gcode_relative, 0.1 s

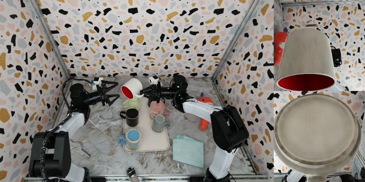R 372 23 279, 0 100 0, -3 0 -100, 15. L 374 155 295, 41 -91 1, -4 -1 100, 95. Camera -120 64 882, 64 -2 -77, -1 -100 1

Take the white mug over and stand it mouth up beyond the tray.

T1 G91 G1 X4.5 Y2.4 Z-2.5 A0.0 B0.0 C-2.1 S0.0
T2 G91 G1 X0.7 Y1.8 Z-3.4 A-0.2 B0.0 C2.9 S94.6
